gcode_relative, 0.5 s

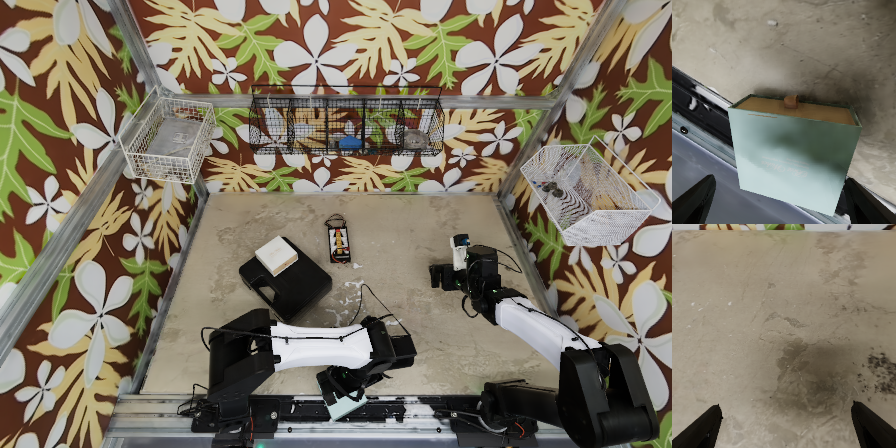R 352 -253 100, 75 10 -66, 10 -99 -5, 94. L 50 50 65, -11 23 -97, 43 -87 -26, 94. Camera -117 67 883, 63 0 -78, 0 -100 0

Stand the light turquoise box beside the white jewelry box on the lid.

T2 G91 G1 X-0.3 Y0.3 Z-3.8 A-0.4 B-0.3 C-0.1 S94.6
